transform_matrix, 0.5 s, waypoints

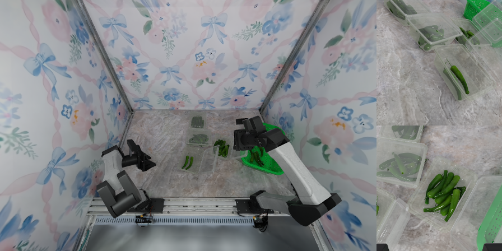R 235 -195 237, 51 17 -84, 16 -98 -11, 29. L 204 281 128, 45 -79 -41, -70 -60 39, 74. Camera -126 59 886, 62 1 -78, 1 -100 -1
right matrix: 0.844 0.157 0.513 0.235 0.077 -0.982 0.175 -0.195 0.531 -0.108 -0.841 0.237; gripper: 0.029
left matrix: 0.555 -0.701 0.448 0.204 -0.117 -0.599 -0.792 0.281 0.823 0.387 -0.415 0.128; gripper: 0.074

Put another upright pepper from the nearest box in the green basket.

right matrix: 0.865 0.030 0.501 0.189 -0.018 -0.996 0.091 -0.026 0.502 -0.088 -0.861 0.197; gripper: 0.031
left matrix: 0.554 -0.701 0.449 0.204 -0.115 -0.599 -0.793 0.281 0.824 0.388 -0.413 0.128
